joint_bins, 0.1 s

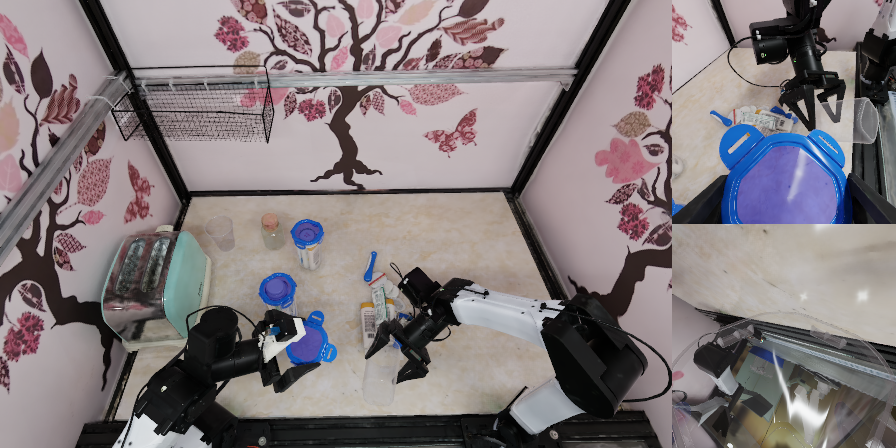R joints 37 89 46 -42 -55 64, 123 -42 100, -44 69 -57, -54 -71 -45, 76. L joints -31 25 29 -31 33 23, 132 117 217, 35 -85 -39, -94 -33 -12, 86. Camera -124 55 875, 64 0 -77, -2 -100 -1

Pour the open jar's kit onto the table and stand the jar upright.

129 127 128 131 129 127 177 128 128 128 128 128 128 210
